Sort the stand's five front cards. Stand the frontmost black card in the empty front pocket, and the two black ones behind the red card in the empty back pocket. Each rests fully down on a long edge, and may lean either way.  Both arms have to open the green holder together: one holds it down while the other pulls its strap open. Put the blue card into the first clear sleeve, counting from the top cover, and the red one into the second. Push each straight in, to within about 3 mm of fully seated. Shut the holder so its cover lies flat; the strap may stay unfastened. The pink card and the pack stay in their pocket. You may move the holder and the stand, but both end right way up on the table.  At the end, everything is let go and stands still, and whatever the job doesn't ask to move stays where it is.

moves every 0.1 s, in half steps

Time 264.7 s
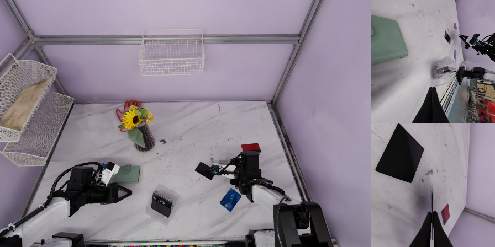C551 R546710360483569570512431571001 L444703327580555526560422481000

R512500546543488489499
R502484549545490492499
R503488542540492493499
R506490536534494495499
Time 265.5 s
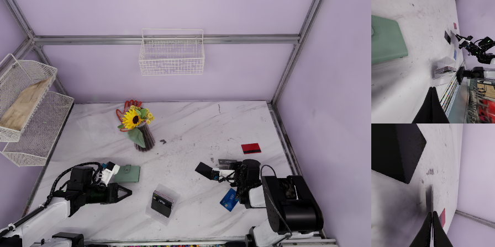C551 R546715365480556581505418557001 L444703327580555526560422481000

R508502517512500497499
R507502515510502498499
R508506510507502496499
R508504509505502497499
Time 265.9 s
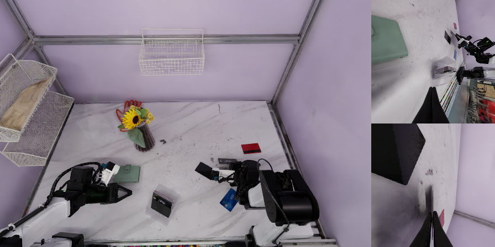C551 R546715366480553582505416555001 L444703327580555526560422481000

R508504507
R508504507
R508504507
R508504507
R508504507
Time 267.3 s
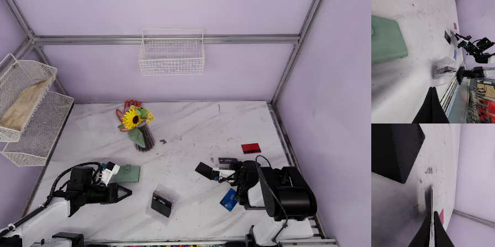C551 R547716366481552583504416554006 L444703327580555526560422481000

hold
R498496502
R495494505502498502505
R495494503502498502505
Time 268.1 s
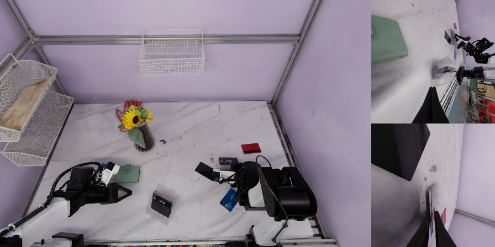C551 R547717364482554582504417556007 L444703327580555526560422481000

R494490483
R493486487506500501500
R495486487506500501500
R495486487506500501500
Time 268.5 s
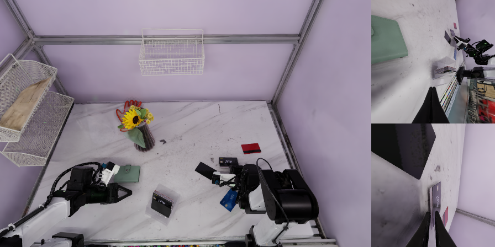C551 R547718362482555582504418557007 L444703327580555526560422481000

R496484489506500501500
R496484489508500500500
R496486489506500501500
R496486491506500501500
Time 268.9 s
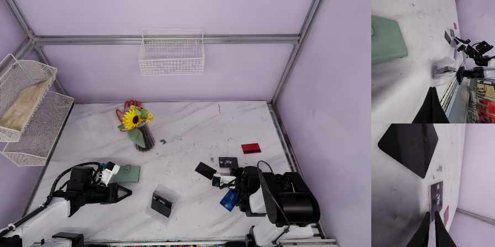C551 R547718360482555582504418556007 L444703327580555526560422481000

R496484499508500500500
R496486499506500501500
R496488499
R496488499
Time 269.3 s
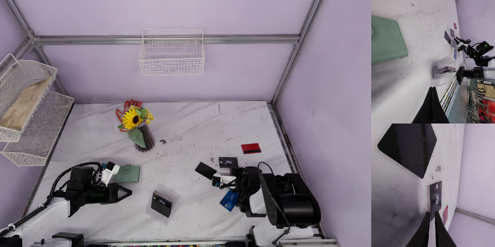C551 R547717360482554582504417555007 L444703327580555526560422481000

R496490499
R496492501
R498496500
R500496502
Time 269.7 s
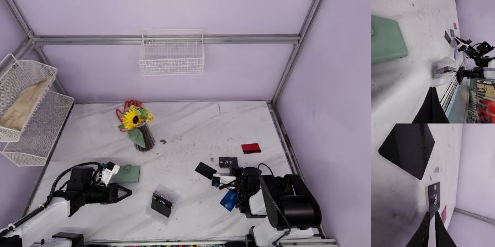C551 R547716360482553583504416554007 L444703327580555526560422481000

hold
hold
hold
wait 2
R502486502491512504500
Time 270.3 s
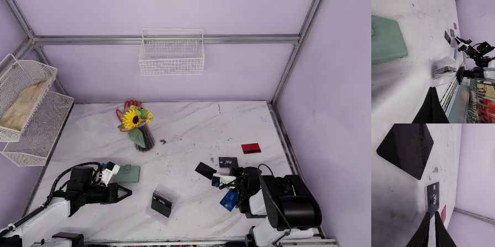C551 R547716360482553583505416554007 L444703327580555526560422481000

R502472502481526508500
R501462506473536510500
R507472503464542512500
R516500488451546511500
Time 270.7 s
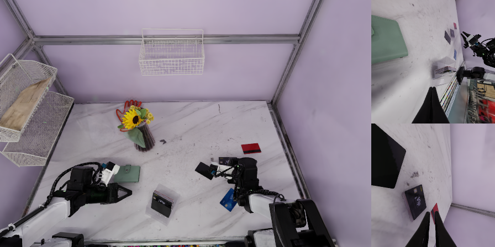C551 R545704364489553584517418554007 L444703327580555526560422481000

R522514477445550510500
R520520479447550509506
R519518486451550511506
R518524490453550510508
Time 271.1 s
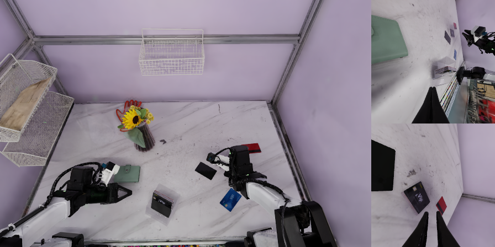C551 R546702365502569573536432564014 L444703327580555526560422481000

R517530492453548510505
R515528493455548510508
R513524495457548509506
R509520496459546509508
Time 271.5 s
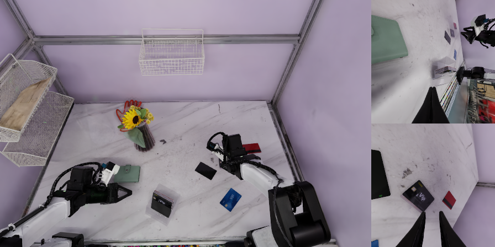C551 R547704367512581557554446565024 L444703327580555526560422481000

R509518494459546509505
R509518492459546509508
R508518490457546509506
R508518488457546507508
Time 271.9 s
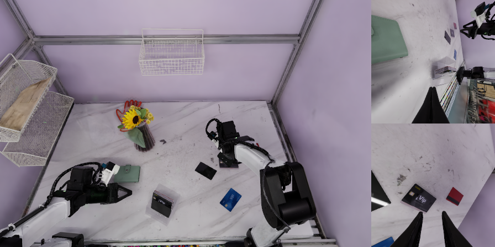C551 R547705371517590541571460558033 L444703327580555526560422481000

R509518486457546507505
R509518484455544510508
R508518482455544512506
R510518481454546512508
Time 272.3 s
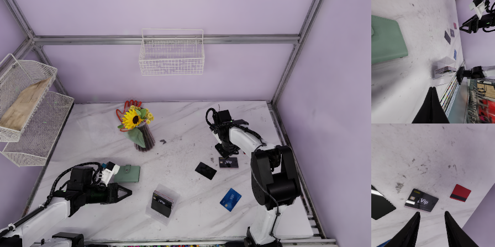C551 R546705374518595524584472547043 L444703327580555526560422481000

R510518479454546512505
R507520476452546513506
R506524470452544513500
R506530462452544513505
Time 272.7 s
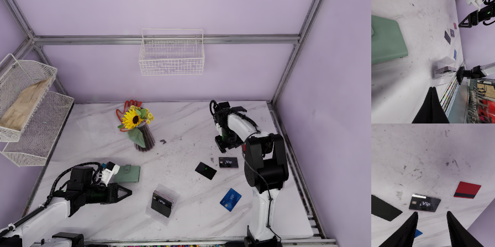C551 R547707377515599506594484530051 L444703327580555526560422481000

R505534458450544513500
R503534456450544513500
R501532459454542512500
R501524457459532511500
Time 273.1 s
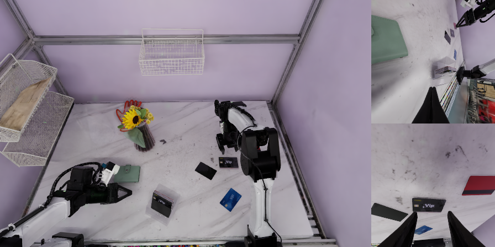C551 R547712376508599489599493512053 L444703327580555526560422481000

R501520459463530510500
R500518463463528510500
R501520467463528510500
R503522465465526510505
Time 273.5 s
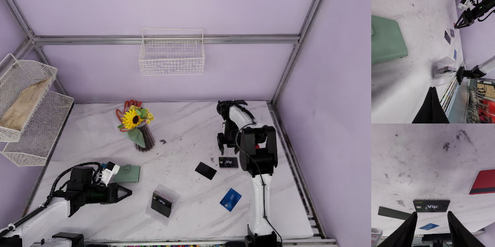C551 R547714375502598479600498499054 L444703327580555526560422481000

R502518463465522508505
R503510465471516506500
R501506469477510505500
R501504467478504503500
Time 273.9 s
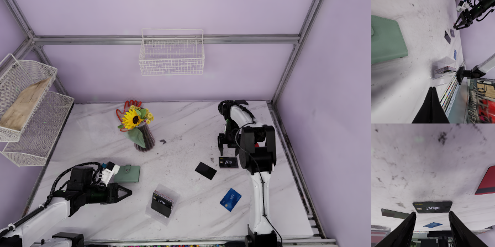C551 R546716374498597474600500492057 L444703327580555526560422481000

R503504469480502502500
R504504471480502502500
R504504472482502502500
R505504474484502501500
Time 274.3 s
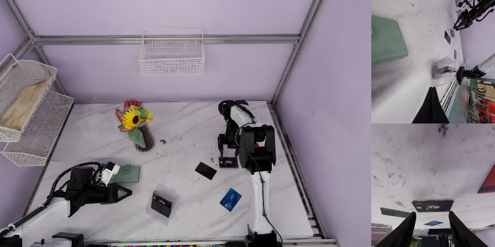C551 R547716373497595470600501491057 L444703327580555526560422481000

R504502479488500501500
R501498485492500500500
R501498494
hold
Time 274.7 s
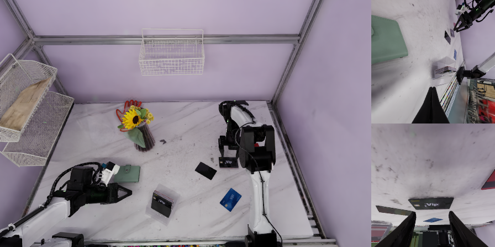C551 R547716370497594466600500491057 L444703327580555526560422481000

hold
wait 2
R498508490500496500500
R496516482502494500500
R496522472502490500500
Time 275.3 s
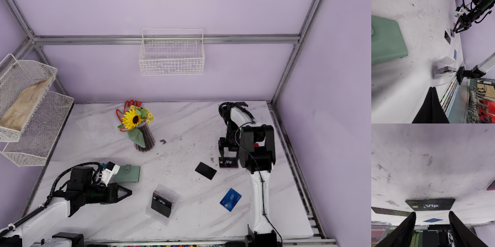C551 R547719367497593462600500491057 L444703327580555526560422481000

R494518473504488501500
R497502495513490501500
R498502509515492501500
R497506513514492499500
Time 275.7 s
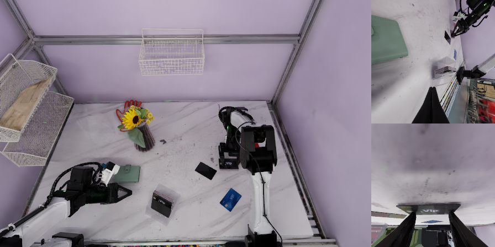C551 R547720364496592461600501492057 L444703327580555526560422481000

R497510513512492499500
R497510513512494499500
R497510513512494499500
R496510519512494499500
R497510525512494499500
R497510533512494499500
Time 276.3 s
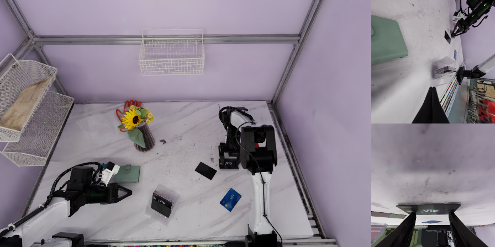C551 R547720364496592462600501492057 L444703327580555526560422481000

R496510540512494499500
R497500535510494500500
R499488523506494499500
R500488518504494499513
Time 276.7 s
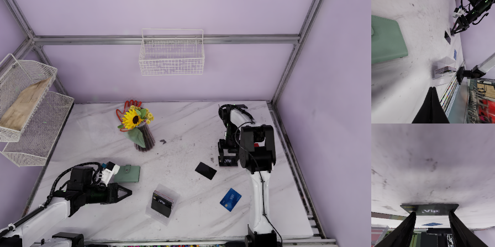C551 R547720369496594466600502493060 L444703327580555526560422481000

R500490518502494498513
R500496510500494498507
R499500506498494498513
R501498506497496497513
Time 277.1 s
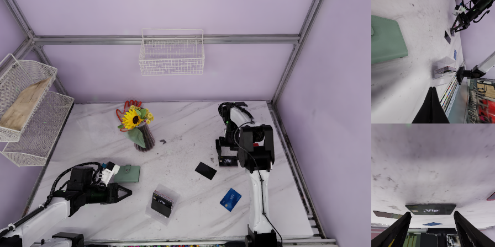C551 R547719372496594466600502493079 L444703327580555526560422481000

R500498508500496498507
R501498512500496498514
R502498510500496498513
R500498510500494498507
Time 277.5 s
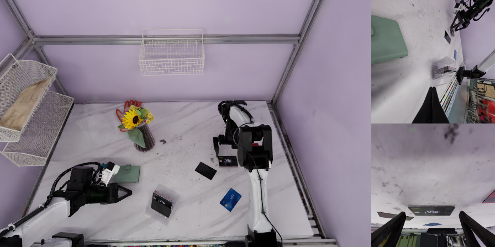C551 R546719374496594467600502494095 L444703327580555526560422481000

R498498502497494497500
R500498498497494497500
hold
hold
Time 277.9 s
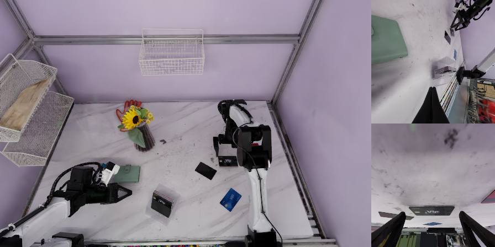C551 R547719374496594466600502494095 L444703327580555526560422481000

hold
hold
hold
hold
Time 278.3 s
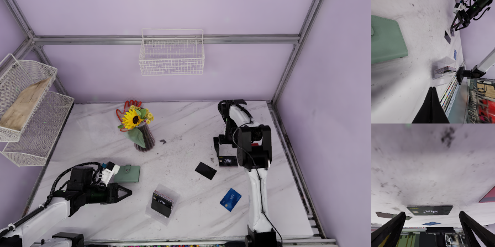C551 R547719374498594466600501495095 L444703327580555526560422481000

hold
hold
hold
hold
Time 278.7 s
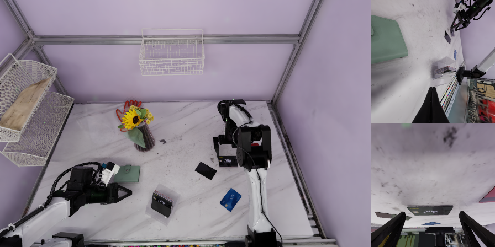C551 R547719374498594466600500496095 L444703327580555526560422481000

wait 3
R499504496
R498508492500498502500
R498510490
R499510494
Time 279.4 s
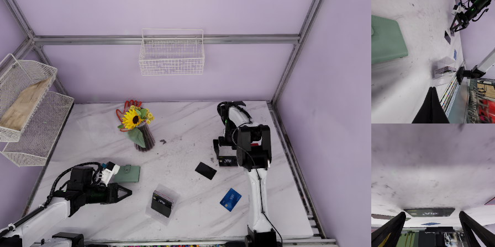C551 R547720372498593463600500496095 L444703327580555526560422481000

R497506503506498501500
R497506507506498501500
R497508507506500501500
R497506507506500501500
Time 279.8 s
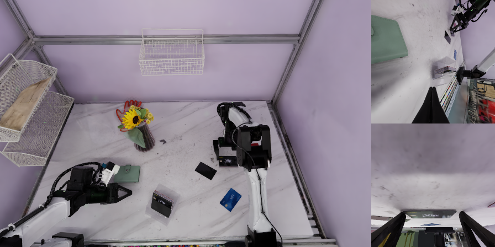C551 R547721372498593463600501497095 L444703327580555526560422481000

R497506507506500501500
R497506507506500501500
R497506507506500501500
R497506507506500501500
R497506507506500501500
R497506507
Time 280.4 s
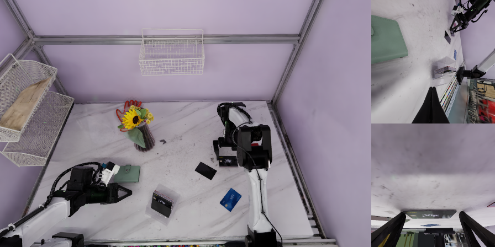C551 R547721372498593464600501497095 L444703327580555526560422481000

R497506507
R497506507
R497506507
R497506507
R497506507
R497506507
R498502509
R496500511
R497496513
R495494515
R495498515
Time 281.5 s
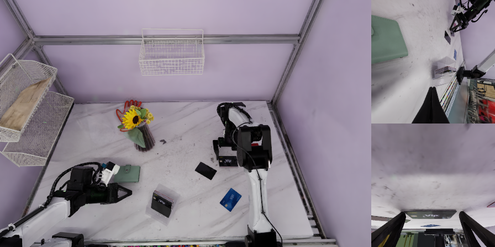C551 R547721373498594465600501497095 L444703327580555526560422481000

R497504515
R500504508
R500504508
R500504508
R500504508
R500504508
R500504508
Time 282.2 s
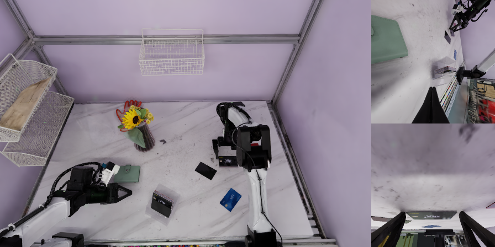C551 R546721373499594466600501498095 L444703327580555526560422481000

R499504506
R501504504
R501504504
R501504504
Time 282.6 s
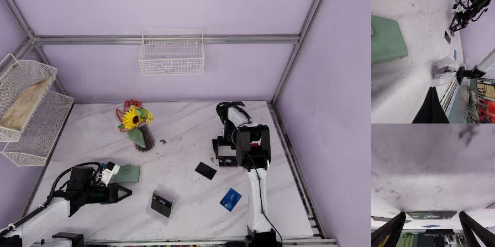C551 R546721374499594465600501498095 L444703327580555526560422481000

R501504504
R501504504
R501504504
R501504504
R501504504
R501504504
R500504502
hold
R500498498
R501494496
R501498496
R501502496
R499502496
R499502496
R499502496
R501502496
R501502496
R501502496
R501502496
R501502496
R499502496
R499502496
R499502496
R501502496
R501502496
R501502496500500500484
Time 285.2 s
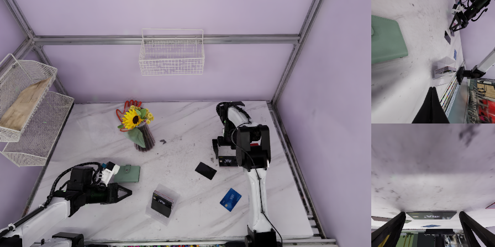C551 R546721374499594465600501498092 L444703327580555526560422481000

R499502496500500500484
R499502494500500500491
R501502494500500500495
R501502494500500500495
R501502494500500500495
R501502494500500500505
R501502494
R501502494
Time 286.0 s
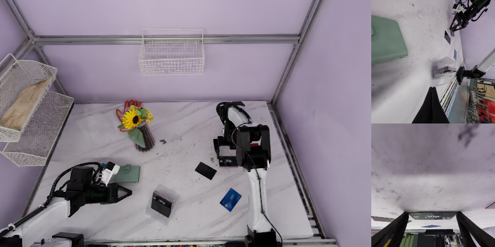C551 R546721374498594466600501497084 L444703327580555526560422481000

R499502494
R501502494
R501502494
R501502494
R499502494
R499502494
R501502494
R501502494
R501502494
R501502494
R501496494
R501490494
R499484494
R499480494
R499480494
R500480498
R502480498
R502480498
R500480498
R500480498
R500480498
R500482498
R500482498
R500482498
R502482498
R502482498
R501484496
R499484496
R499488494
R501494494
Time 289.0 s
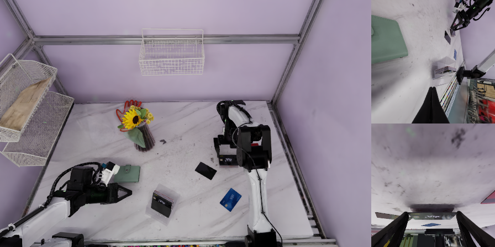C551 R546719374498594467600501497084 L444703327580555526560422481000

R501500494
R501502496
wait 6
R498476498506502499500
R495448497512506497500
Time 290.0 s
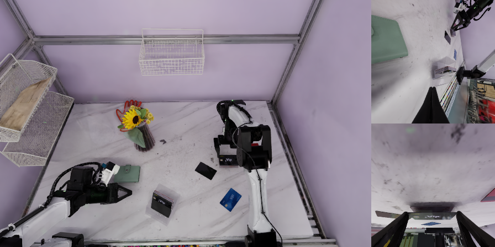C551 R546717374498594467600501497084 L444703327580555526560422481000

R474430483523512493500
R453424473531516491500
R433440465535516490500
R425460475537516490500
